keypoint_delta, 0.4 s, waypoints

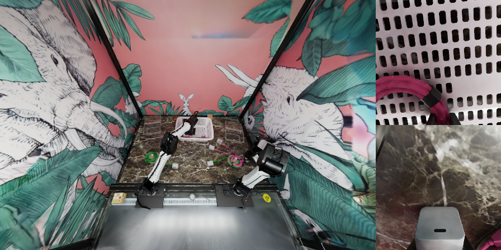R 515 873 356, -1 100 -1, -83 -2 -55, 34. L 32 871 596, 3 97 26, 99 0 -14, 15. Camera 900, 1 77 63, 100 -2 0

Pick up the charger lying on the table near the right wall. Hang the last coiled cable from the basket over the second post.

R499430498489499495515501513 L500465500492500501508500499
